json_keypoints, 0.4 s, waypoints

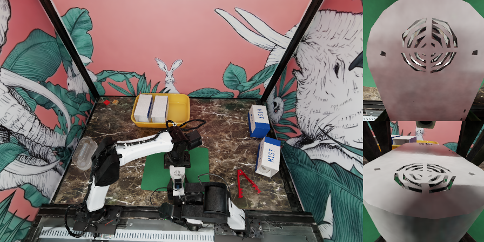R 177 -34 42, 98 13 -16, 14 -99 2, 61. L 210 -27 104, -4 1 -100, 12 -99 -2, 70. Camera -106 -73 878, 60 5 -80, 8 -100 0
{"right": {"points": [59.5, -49.9, 61.3, 171.3, 6.3, 41.5, 182.5, -73.9, 43.0]}, "left": {"points": [215.4, -28.4, 224.2, 215.6, -71.7, 103.6, 205.2, 17.4, 105.0]}}

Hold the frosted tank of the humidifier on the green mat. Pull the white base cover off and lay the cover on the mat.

{"right": {"points": [59.3, -52.9, 57.5, 172.9, -15.4, 35.4, 179.2, -54.8, 36.8]}, "left": {"points": [219.7, -9.4, 247.4, 222.7, -34.7, 127.7, 217.7, 13.7, 127.2]}}
